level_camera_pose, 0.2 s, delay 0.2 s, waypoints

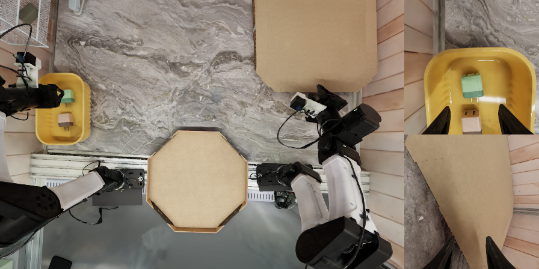R 371 659 151, -3 55 83, 29 -79 54, 40. L -483 634 144, -8 94 33, 100 9 0, 57. Camera 739, 0 100 2, 100 0 0
R593665288497555583529421554040 L379658286492594533600509500057

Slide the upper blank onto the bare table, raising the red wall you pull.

R594669285498565576498424565040 L379659286492594533600508500058
